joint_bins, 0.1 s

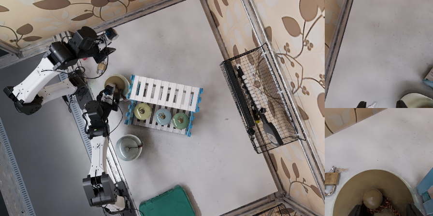R joints 80 116 76 7 27 18, 173 219 126, 57 65 -49, 74 -67 -2, 45. L joints 19 55 66 -63 6 7, 239 370 261, 62 10 -78, 17 -99 0, 29. Camera 326 3 1296, 2 5 -100, 93 -36 0

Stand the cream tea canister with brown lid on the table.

127 123 127 114 124 128 127 128 128 128 128 128 128 85
